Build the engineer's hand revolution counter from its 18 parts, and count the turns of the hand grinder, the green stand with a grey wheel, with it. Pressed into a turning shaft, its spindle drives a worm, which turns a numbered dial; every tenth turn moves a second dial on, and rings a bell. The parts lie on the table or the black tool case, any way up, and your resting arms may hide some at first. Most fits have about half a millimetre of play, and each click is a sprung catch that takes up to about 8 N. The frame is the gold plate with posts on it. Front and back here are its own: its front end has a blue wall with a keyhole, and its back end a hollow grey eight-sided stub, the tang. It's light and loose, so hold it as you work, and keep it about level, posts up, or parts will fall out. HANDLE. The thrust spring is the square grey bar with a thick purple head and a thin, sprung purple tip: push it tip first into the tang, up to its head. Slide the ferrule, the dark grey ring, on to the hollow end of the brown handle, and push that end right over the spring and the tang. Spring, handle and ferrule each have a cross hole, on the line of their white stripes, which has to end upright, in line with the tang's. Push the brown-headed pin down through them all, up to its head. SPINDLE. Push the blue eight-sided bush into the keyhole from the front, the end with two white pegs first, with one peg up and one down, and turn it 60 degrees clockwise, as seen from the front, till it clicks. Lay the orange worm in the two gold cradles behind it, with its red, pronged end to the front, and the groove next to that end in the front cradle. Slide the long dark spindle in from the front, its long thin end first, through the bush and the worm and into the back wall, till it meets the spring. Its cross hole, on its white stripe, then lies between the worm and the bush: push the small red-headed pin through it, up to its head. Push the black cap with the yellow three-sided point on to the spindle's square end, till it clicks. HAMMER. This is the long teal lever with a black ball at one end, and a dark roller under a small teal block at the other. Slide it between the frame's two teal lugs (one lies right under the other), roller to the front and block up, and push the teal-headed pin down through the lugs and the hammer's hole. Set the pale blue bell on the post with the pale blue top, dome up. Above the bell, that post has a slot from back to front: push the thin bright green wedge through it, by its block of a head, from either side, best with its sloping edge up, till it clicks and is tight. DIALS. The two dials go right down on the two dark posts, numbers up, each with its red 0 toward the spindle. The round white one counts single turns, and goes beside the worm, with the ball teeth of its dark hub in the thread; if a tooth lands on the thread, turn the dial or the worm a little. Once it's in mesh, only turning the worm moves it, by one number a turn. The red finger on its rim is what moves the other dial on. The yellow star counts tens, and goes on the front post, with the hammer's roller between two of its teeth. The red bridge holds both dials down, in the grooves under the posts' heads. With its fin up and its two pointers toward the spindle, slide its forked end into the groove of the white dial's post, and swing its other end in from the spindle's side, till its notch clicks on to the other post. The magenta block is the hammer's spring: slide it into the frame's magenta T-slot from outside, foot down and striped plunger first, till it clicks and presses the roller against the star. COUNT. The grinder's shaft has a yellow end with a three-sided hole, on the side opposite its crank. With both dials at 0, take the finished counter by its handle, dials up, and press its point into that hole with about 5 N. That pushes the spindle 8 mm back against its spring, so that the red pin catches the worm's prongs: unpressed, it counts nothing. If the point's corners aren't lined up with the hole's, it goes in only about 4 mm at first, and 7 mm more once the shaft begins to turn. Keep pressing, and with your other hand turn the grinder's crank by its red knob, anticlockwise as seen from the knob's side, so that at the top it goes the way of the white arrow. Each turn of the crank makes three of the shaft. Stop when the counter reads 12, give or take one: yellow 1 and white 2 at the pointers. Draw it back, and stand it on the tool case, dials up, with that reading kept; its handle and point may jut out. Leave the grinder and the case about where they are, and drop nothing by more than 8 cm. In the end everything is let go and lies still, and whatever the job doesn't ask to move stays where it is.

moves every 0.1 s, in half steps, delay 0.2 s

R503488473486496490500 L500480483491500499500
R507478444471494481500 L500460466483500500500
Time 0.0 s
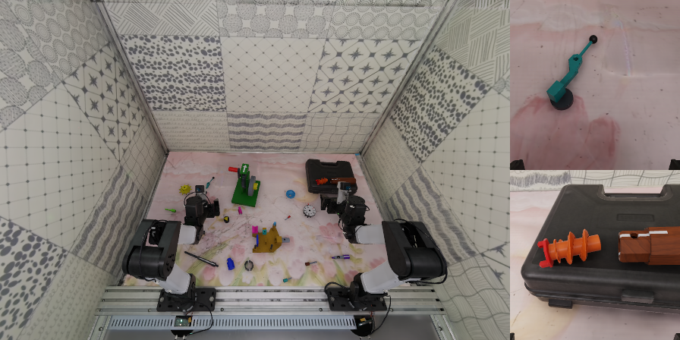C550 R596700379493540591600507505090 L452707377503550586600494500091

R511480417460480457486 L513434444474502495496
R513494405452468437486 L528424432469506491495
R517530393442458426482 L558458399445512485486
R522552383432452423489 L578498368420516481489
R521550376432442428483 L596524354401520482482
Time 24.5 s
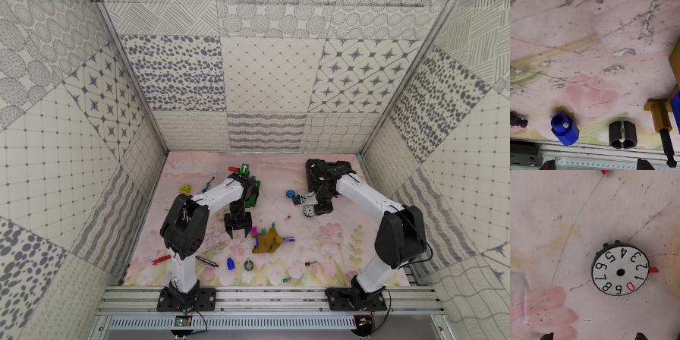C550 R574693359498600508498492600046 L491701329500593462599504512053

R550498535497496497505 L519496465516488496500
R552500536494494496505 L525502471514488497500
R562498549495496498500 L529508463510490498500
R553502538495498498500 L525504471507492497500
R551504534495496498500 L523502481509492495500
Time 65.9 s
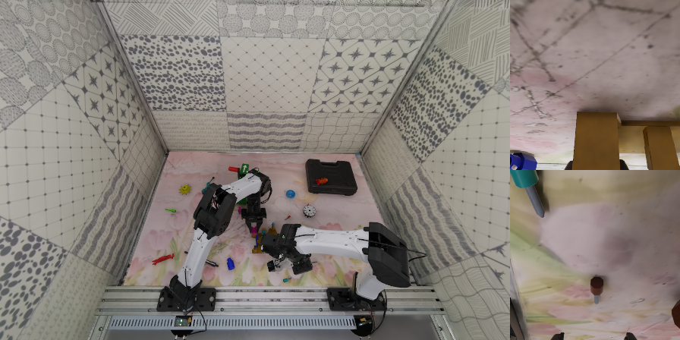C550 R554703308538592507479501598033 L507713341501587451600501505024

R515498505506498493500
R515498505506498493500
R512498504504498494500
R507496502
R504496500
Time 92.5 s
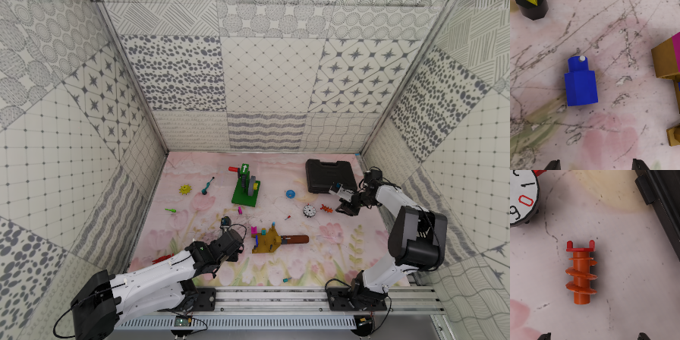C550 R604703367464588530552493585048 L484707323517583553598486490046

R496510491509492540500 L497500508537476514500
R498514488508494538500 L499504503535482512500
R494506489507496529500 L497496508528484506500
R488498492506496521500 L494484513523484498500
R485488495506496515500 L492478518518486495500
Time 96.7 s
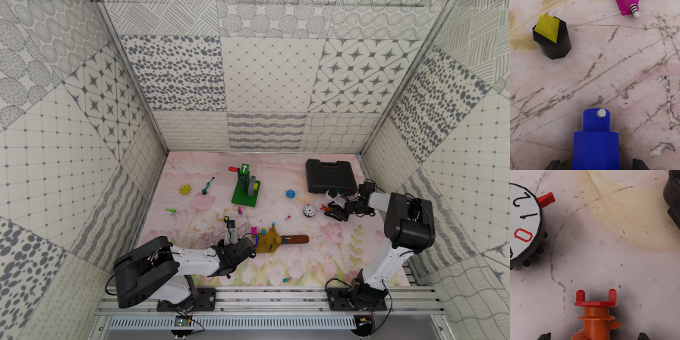C550 R595717370439573532551504586048 L484718335498570572600500503046

R502502499499500498460 L500500500500500500460
R502502499499500498460 L498500501500500500460
R502500499499500498471 L498500501500500500475
R502500499500500500472 L500500500500500500476
R502500499500500500472 L500500500500500500476
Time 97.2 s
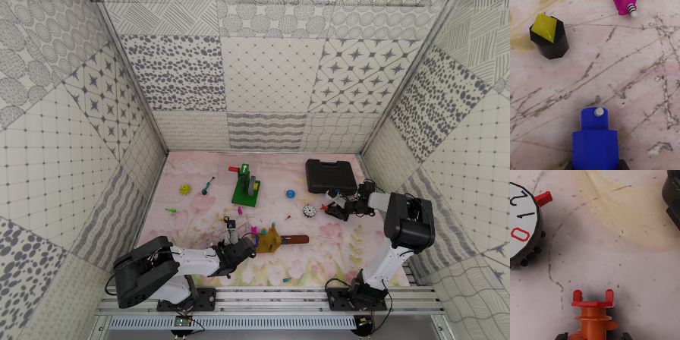C550 R596717370440573532551504586029 L485718335498570571600500502025

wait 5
R497476493496500501490 L489480493498498507490
R495452487493500503490 L480460486497496514490
R482414481494498502490 L501422470506502526490
R468376482500494500490 L527392458515506533490
R430376473508486499490 L554392439523514543490
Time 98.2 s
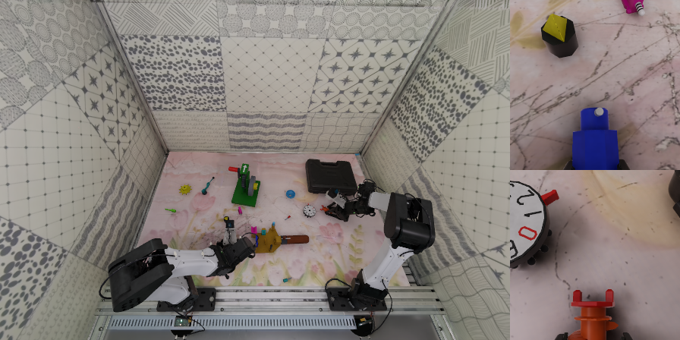C550 R595716368439574529551508586029 L483715333496571571600503502025

R396398458508478499490 L555404432528514551490
R373434437501474502490 L554442428528514558490
R368460424494474502490 L554464433531516554490
R373468424494476502490 L543484445530514546490
R375466430498478501490 L539496455528512539490
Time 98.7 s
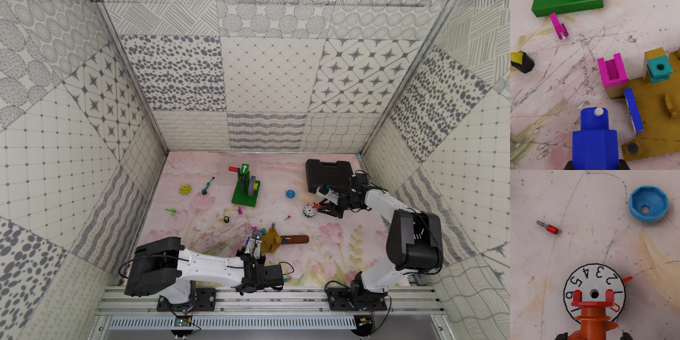C550 R578699361436574522537504593029 L503700319496563578596525485025

R374460434501478502490 L527500470523508528490
R374458439503480503490 L524500480521508522490
R374460443503480503490 L520502484518508519490
R374460443504480505490 L523504483517508517490
R379464452507480506490 L515498490514508514490
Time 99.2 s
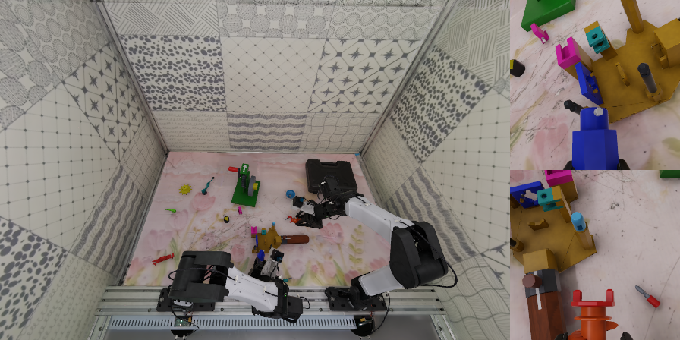C550 R550696344434575503515509598029 L513704309491553584587545481025

R381462464510482509490 L506490498512506510490
R403478486512488510490 L499482503512504508490
R422502498511492511490 L498480505511502507490
R452520510510498509490 L498480505511502507490
R472528517509502507490 L500482504511502507490
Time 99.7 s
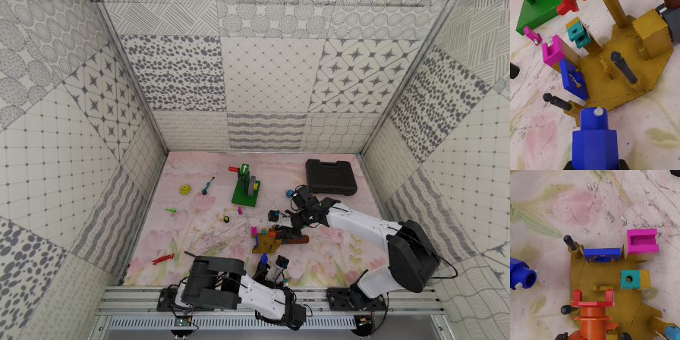C550 R529695331435576490496510599029 L515706307491551585585549480025

R485528516507502508490 L499486503509504507490
R487522516507502508490 L498492501507502506490
R486516514507502508490 L498496501
R486514514507502508490 L498498501
R488514513507502508490
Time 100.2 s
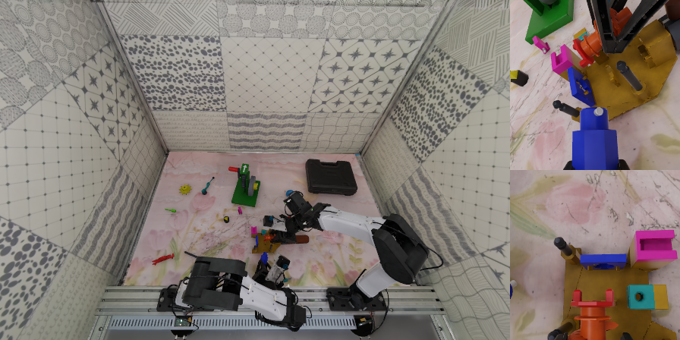C550 R526703331436576490496510599029 L515704308491547588583552481025

R489518511505502507490
R491508510505500507490
R489498511505500507490
R488488513507500508490
R487486511507500508490
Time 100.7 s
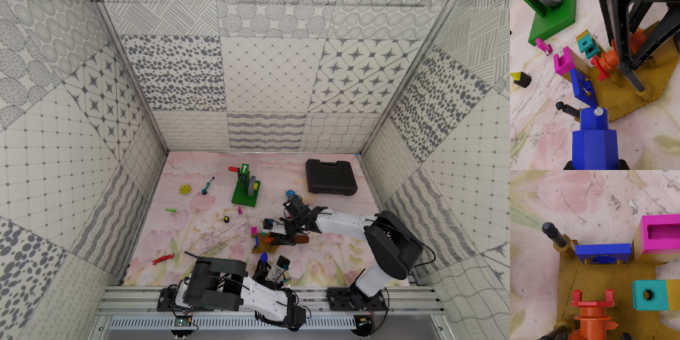C550 R526709330436576490496510599029 L515704308490546588583553481025

R489486511507500508490
R491488510505500507490
R492488507504500505490
R493490505
R494492502
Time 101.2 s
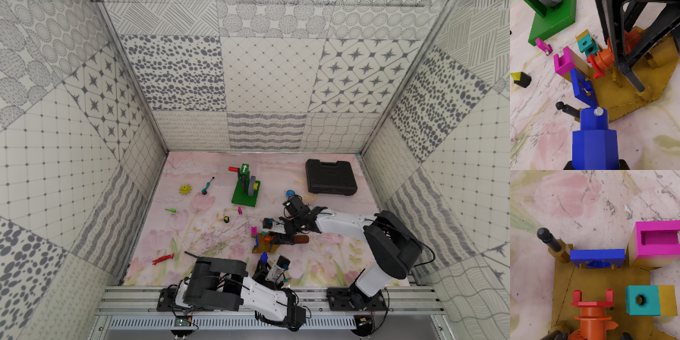C550 R525708331435575491496508600029 L515704308490546588583553481025

R497492503
R496492501
R498494501
R498494501
R498494501
R498494501
R498494501
R498494501
R498494501
R498494501
R498494501
R497494499
R498494501
R498496501
hold
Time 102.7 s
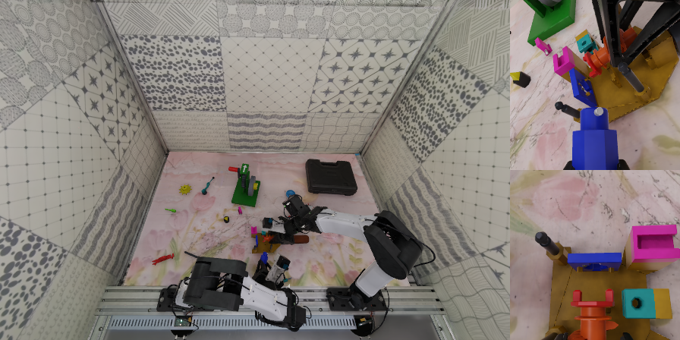C550 R525708332434575492496507600029 L515704308490546588583553481025

hold
hold
R502508499500500504490
R499512498497502510490
R501518497497500508490
R505526496
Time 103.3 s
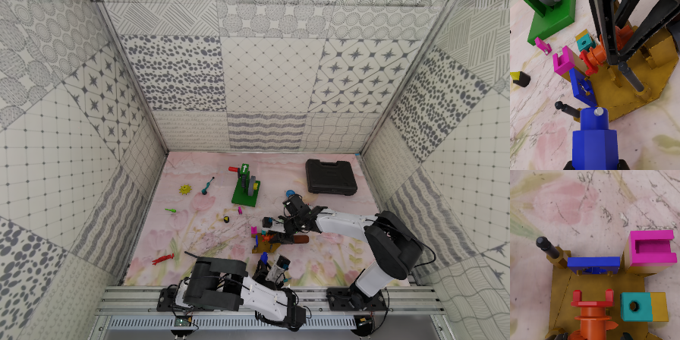C550 R524707332433574492496507600029 L515704308490546588583553481025

R510530498
R515536499
R516544496
R513546495
R511544494
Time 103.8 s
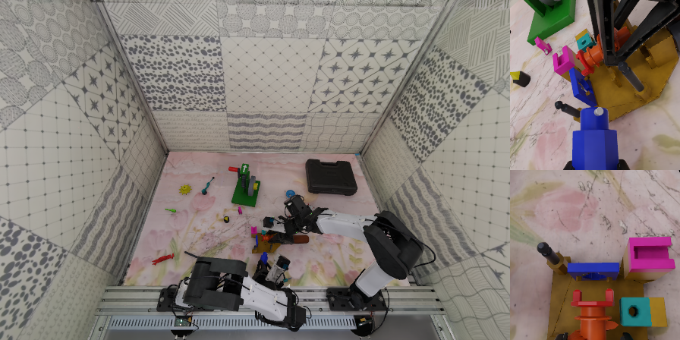C550 R524707332430571492496507600029 L515704308490547588583553481025

R511542494
R509538496
R509538496
R511538494
R512538493
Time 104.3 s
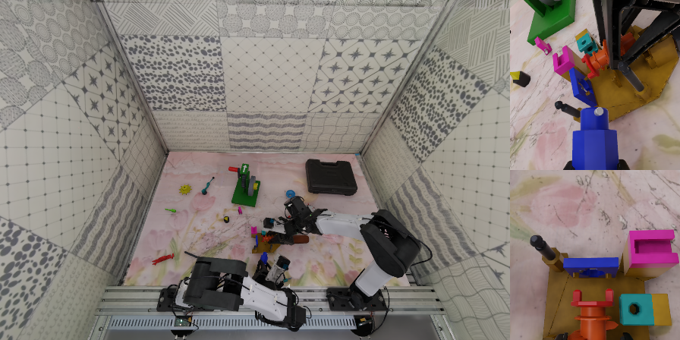C550 R524710332429570492496507600029 L515704308490547588583553481025

R512536493
R512536493
R512534493
R512534493
R512534493
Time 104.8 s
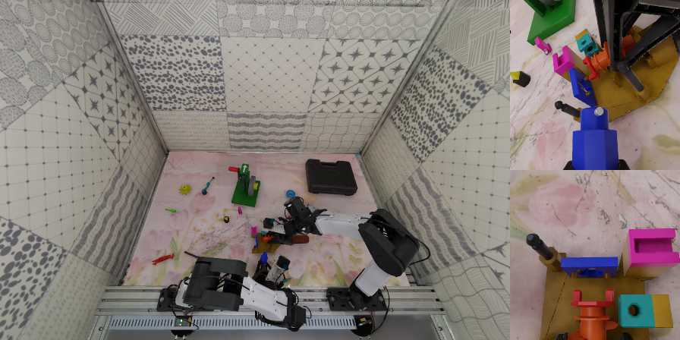C550 R524710332429570492496507600029 L515704308490547588583553481025

R512534493
R510528492
R505514496
hold
hold
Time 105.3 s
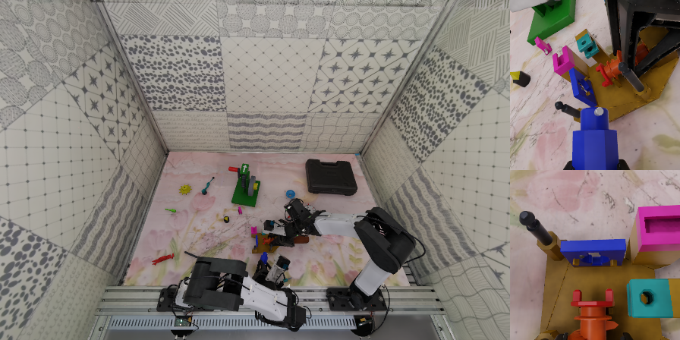C550 R525714331431571491496509600029 L515704308490547588583553481025

hold
R502498499
R503494501
R503488501
R503486501500502500490
R503486501
R503486501
R503486501
R503486501
R503486501
R503486501
R501488502
R499492503
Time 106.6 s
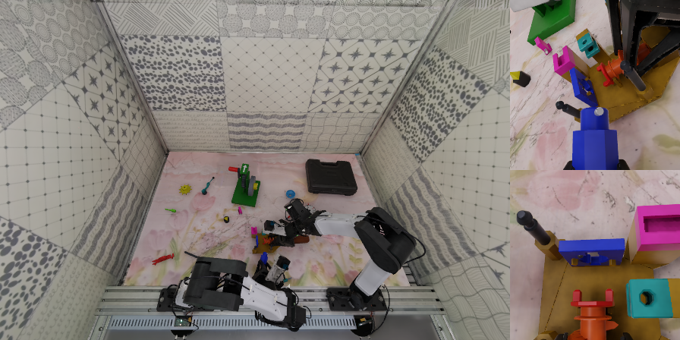C550 R526714331431572491495509600029 L515704308490547588583553481025

R499496503
R497496503
R497496503
R497496503
R497496503
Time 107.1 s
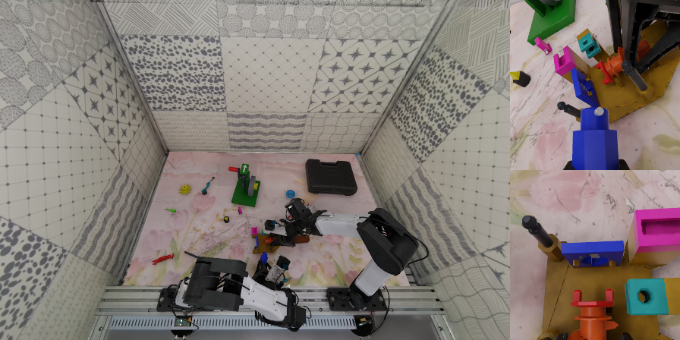C550 R526713331431571491496509600029 L515704308490547588583553481025

R497496503
R497498503
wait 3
R498490501
R500480500
R500472500
R502470499
R501478497498498501490
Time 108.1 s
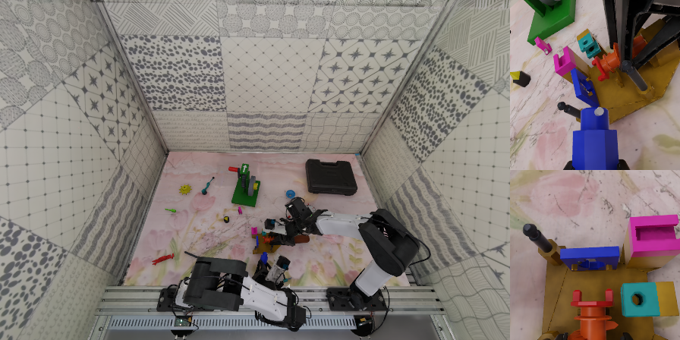C550 R526711332430571492496508600029 L515704308490547588583553481025

R500486494497496503490
R502496493494496502490
R502498493496496501490
R500498494497496503490
R500498494
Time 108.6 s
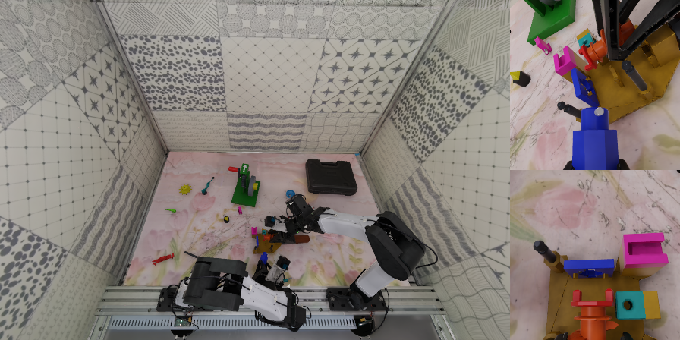C550 R525707332429570492496507600029 L515704308490547588583553481025

R500498494
R500500494
R500500496
R500500496
R500502496
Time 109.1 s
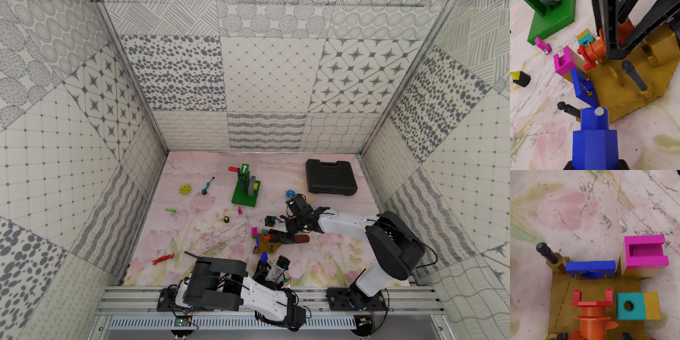C550 R525706332429570491495508600029 L515704308490547588583553481025

R501504497
R501504497
R501504497
R502504499
R502504499
R502504499
R502504499
R502504499
R502504499
hold
R502504499
hold
R501504497
R501504497
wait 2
R501510497
R501514497
R500514500
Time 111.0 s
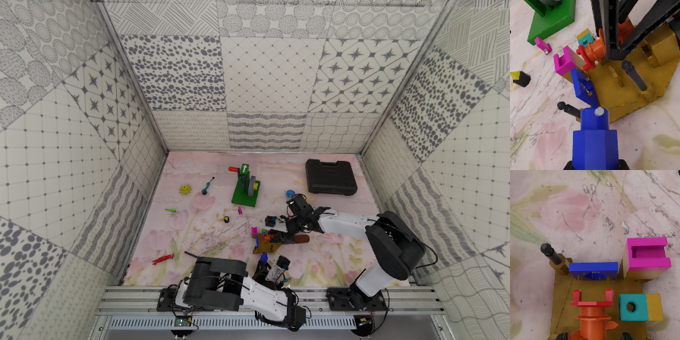C550 R525706332428569490494508599029 L515704308490547588583553481025

R499516503
R498518505
R498518505502500499490
R498516507
R501516508
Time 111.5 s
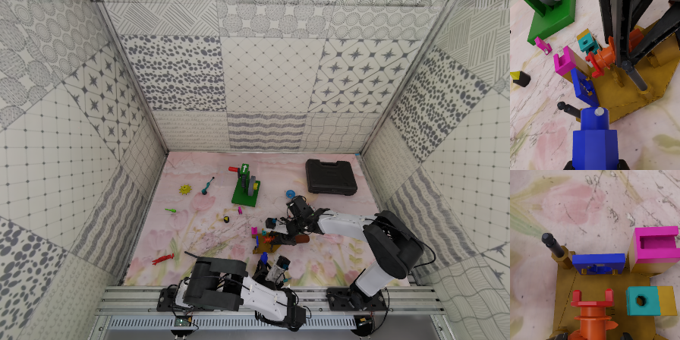C550 R526709331429570489494510599029 L515704308490547588583553481025

R503514507
R502518506
R500518506
R500520504
R500516504
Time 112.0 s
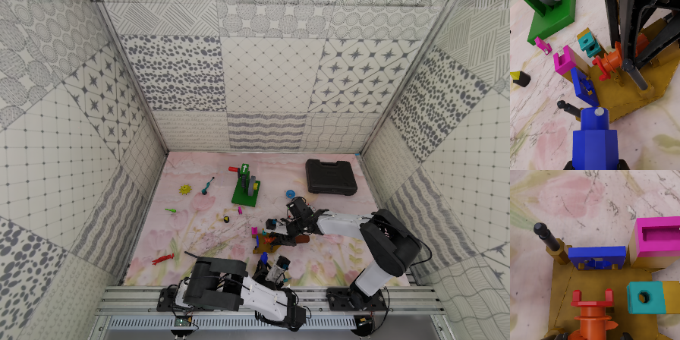C550 R526711331429570489494509599029 L515704308490547588583553481025

R501516504
R501514504
R501514504
R501514504
R501514504
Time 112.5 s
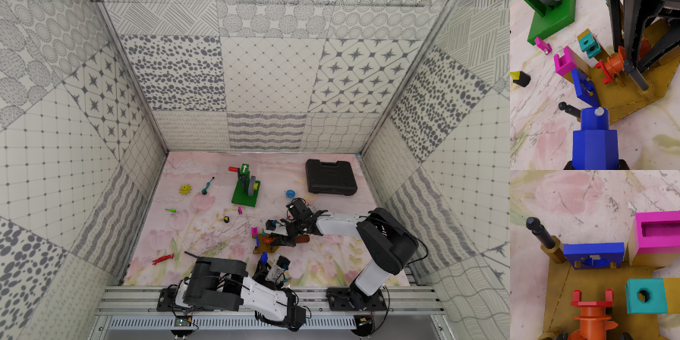C550 R526713331429569489494509599029 L515704308490547588583553481025

R501514504
R503516503499502496490
R507516502
R510518498498502494490
R509516496498502494490
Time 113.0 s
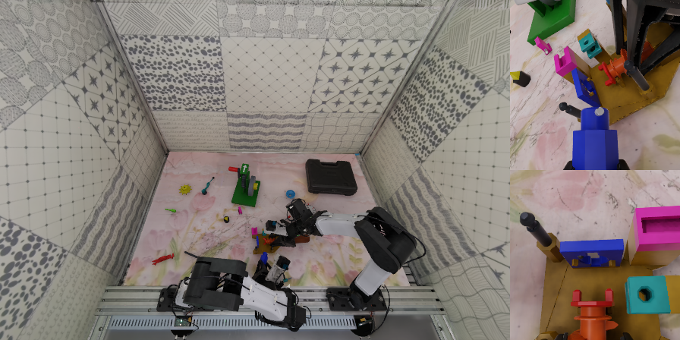C550 R526714331429569489494509599029 L515704308490547588583553481025

R507516495498502494490
R504512499499502496490
R503506501499500498490
R501504502
R501504502
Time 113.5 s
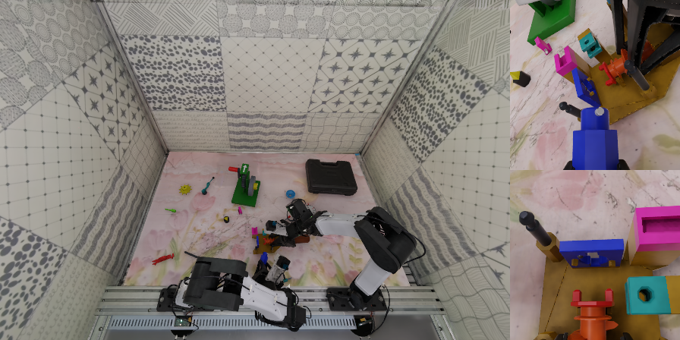C550 R526714331429569490494508599029 L515704308490547588583553481025

R501504502
R501504502
R501504502
R501504502
R501504502
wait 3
R501502502500502500515
R501502502500502500515
R501502502500502500513
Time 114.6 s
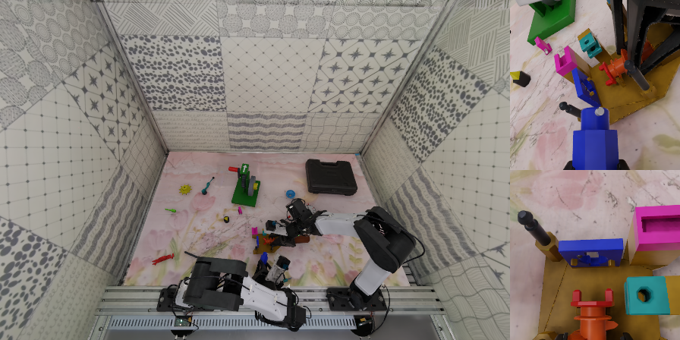C550 R526714331429570489494509599029 L515704308490547588583553481025

hold
R499496503
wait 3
R516484498500498500500
R534470494499496498500
R547454493498496501500
R548438490500492504500
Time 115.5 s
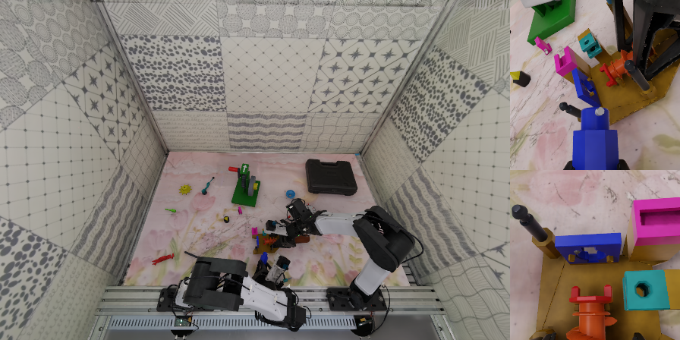C550 R528715332430570489495510599042 L515704308490547588583553481025

R550430485501490513505
R552426480502486516505
R561428481504486522510
R568436481506484526508
R567446479506484526500
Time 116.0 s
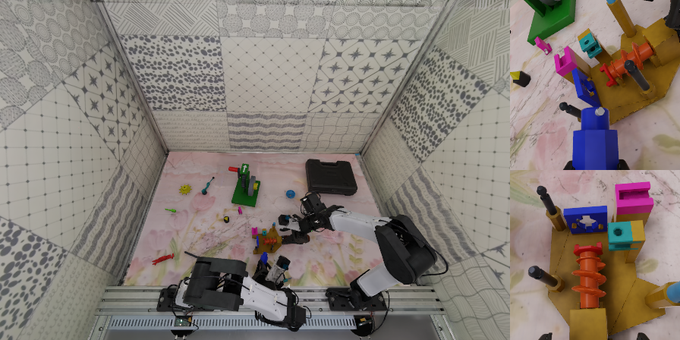C550 R539705334428569492496508600048 L515704308490547588583553481025

R569470478506486526505
R569488478506486526500
R561498481507488525500
R550512479504490522500
R536520476499490520500
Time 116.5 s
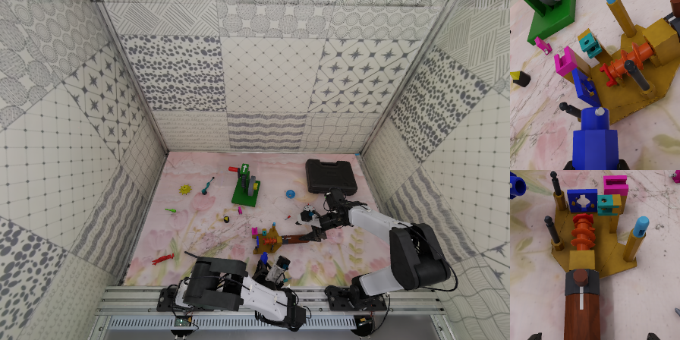C550 R556700337421561496496501600059 L515704308490547588583553481025

R523518476498492516500
R516514481498492516500
R510510481497494514500
R508510482497496514500
R502504482496496512500
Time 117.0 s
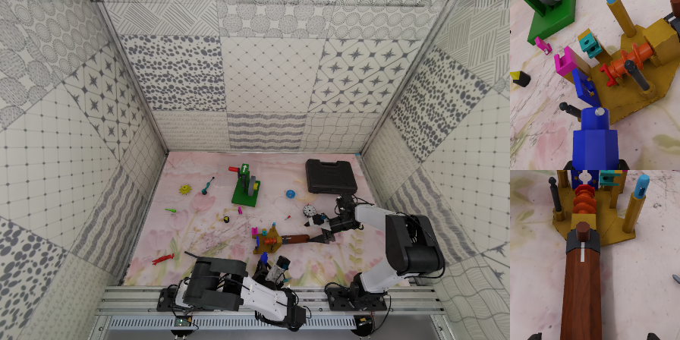C550 R564706337417556497494498600059 L515704308490547588583553481025

R500502483493496511500
R501502485492498512500
R503502486490500512500
R503502486490500512500
R501500487491500510500
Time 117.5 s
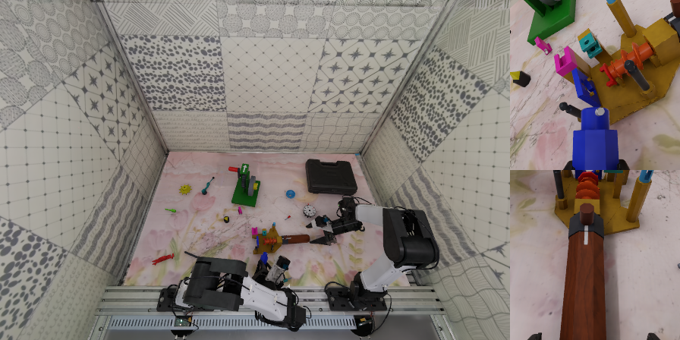C550 R567709336416555496493497600059 L515704308490547588583553481025

R497496486491500510500
R495492487491500510500
R492490486491500510500
R492490486491500510500
R492488486491500510500
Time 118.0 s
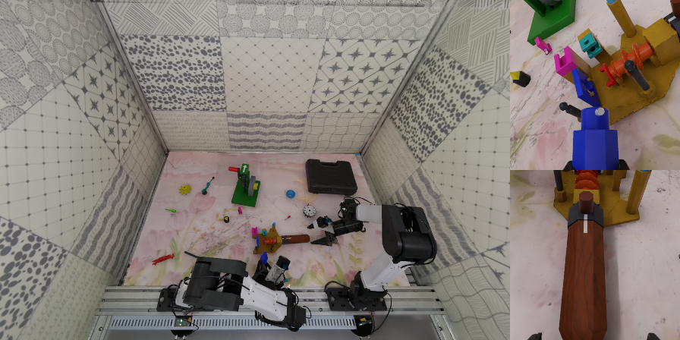C550 R568711336416554496494497600059 L515704308490547588583553481025

R492488486491500510500
R493490488492500507500
R495494491493500505500
R498496494
hold
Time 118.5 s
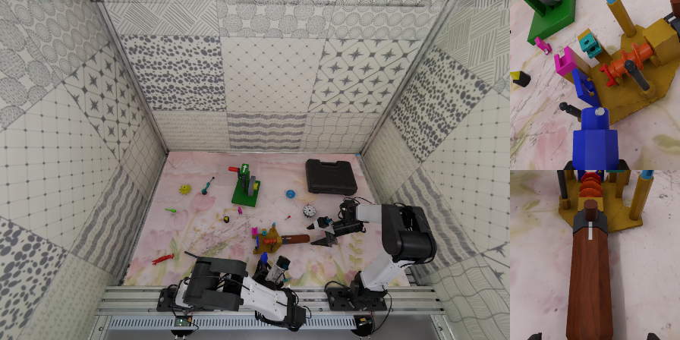C550 R567710335414551495494499600059 L515704308490547588583553481025

hold
hold
hold
hold
R479508502
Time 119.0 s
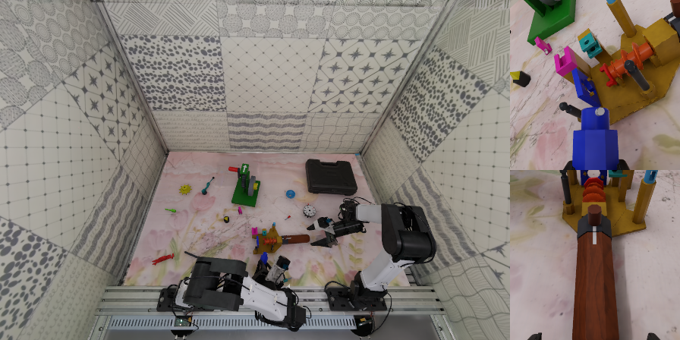C550 R567709334414550494494501600059 L515704308490547588583553481025

R459514499503498501500
R461512500
R461512504
R464510514504504500500
R466512511504504500500
R466510511507502502500
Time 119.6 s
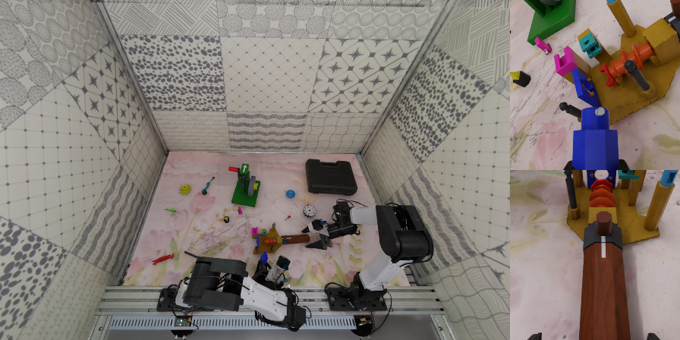C550 R562712333414550492492503600059 L515704308490547588583553481025

R473506514507504502500
R476504516507504502500
R480502514507502502500
R481504512507502502500
R481506507507502502500
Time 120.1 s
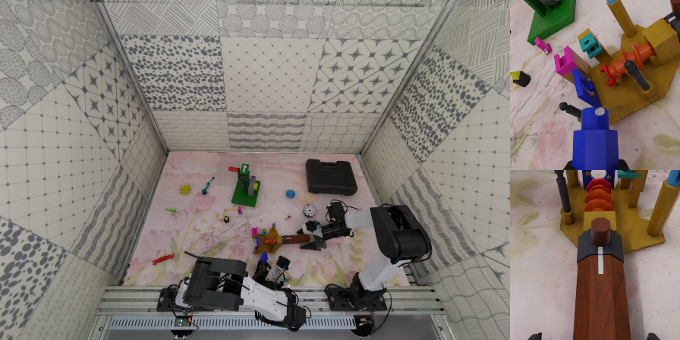C550 R557715333414550492493503600059 L515704308490547588583553481025

R481508505
R485504506
R489502511
R493500509
R493502505
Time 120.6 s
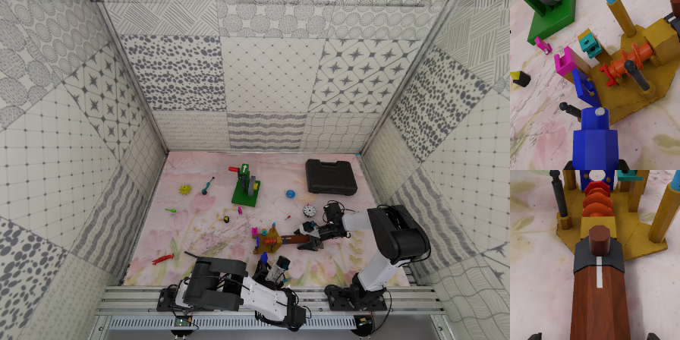C550 R554716333414550493493502600059 L515704308490547588583553481025

R494502502
R494502502
R496500501
hold
hold
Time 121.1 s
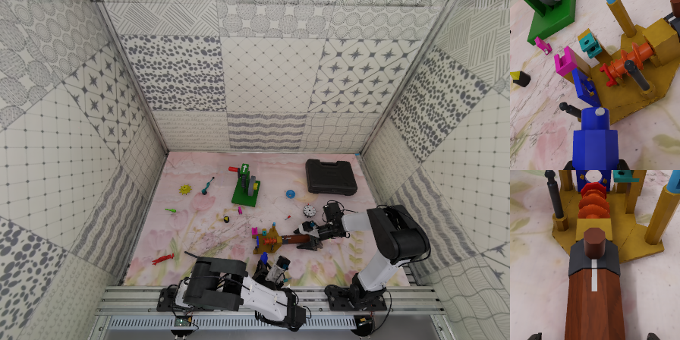C550 R554716333413550494494501600059 L515704308490547588583553481025

hold
R501500502500500500460
R500500500500500500460
R500500500500500500460
R500500500500500500469
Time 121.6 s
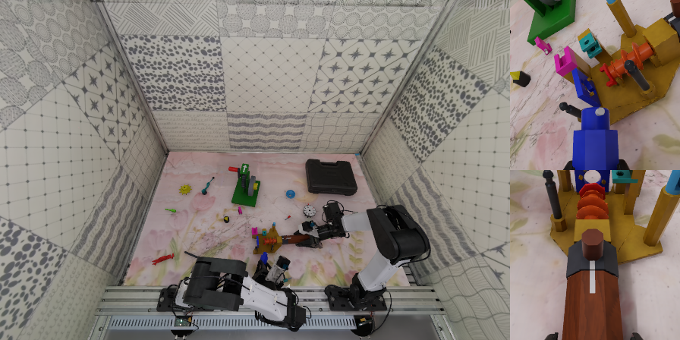C550 R553716334413550494494501600036 L515704308490547588583553481025

R500500500500500500469
R500500500500500500469
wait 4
R501484497
R502466493497500499490
R516464496500502500490
R529466502503504501490
R533474507504506505490
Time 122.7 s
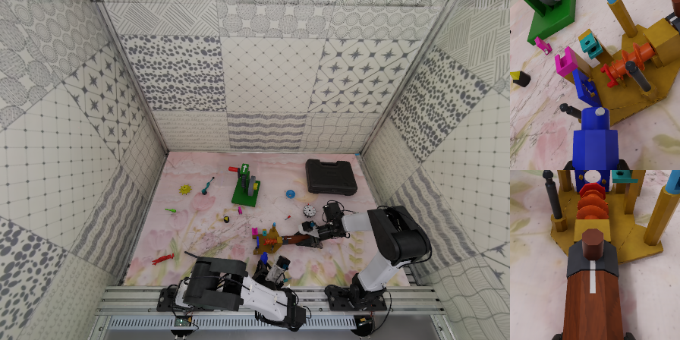C550 R554715333414551494494502600032 L515704308490547588583553481025

R537478512507508506490
R529478515511506507490
R525480514511504507490
R516486513511502507490
R507492512509500507490
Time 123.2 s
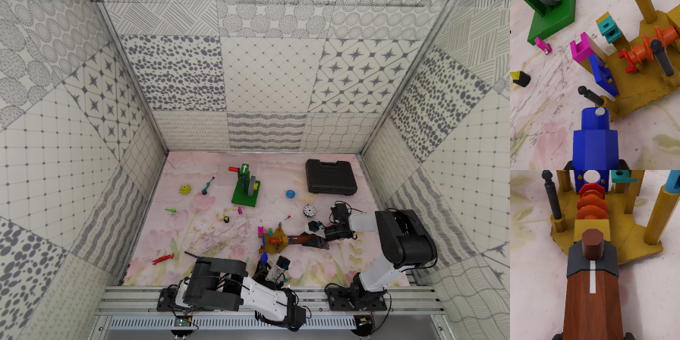C550 R560715333415552497499503600032 L515704308490547588583553481025

R502496510507500508490
R499502509505500507490
R500504506503500507490
R499506503500502506490
R499502503502502506490
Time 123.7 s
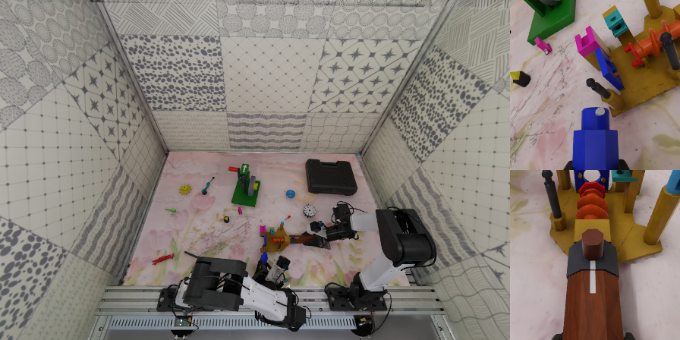C550 R562716334415552499499501600032 L515704308490547588583553481025

hold
hold
hold
hold
hold
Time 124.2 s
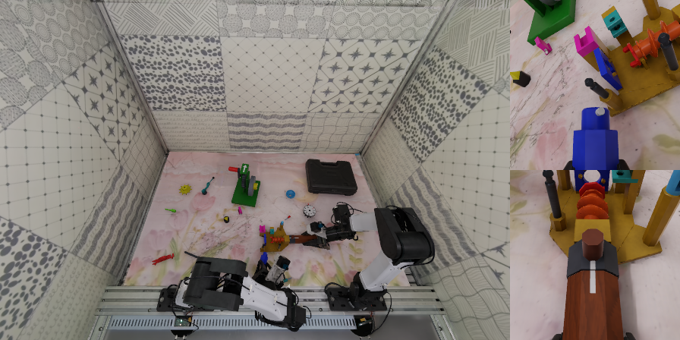C550 R561716334414550500499499600032 L515704308490547588583553481025

hold
hold
hold
hold
hold
